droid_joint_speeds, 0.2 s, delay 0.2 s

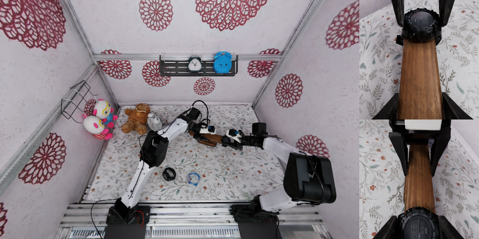R joints -9 93 52 -21 -51 -73, 358 -226 109, 41 73 -55, 91 -32 25, 53. L joints -36 144 122 -38 44 67, 405 -129 75, -11 -78 -62, -91 32 -25, 51. Camera -58 59 799, 64 -1 -77, -1 -100 0

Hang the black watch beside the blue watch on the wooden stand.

[0.08, 0.05, 0.00, 0.13, 0.04, 0.09, 0.55, 0.00, 0.00, 0.00, 0.00, 0.00, 0.00, 0.57]
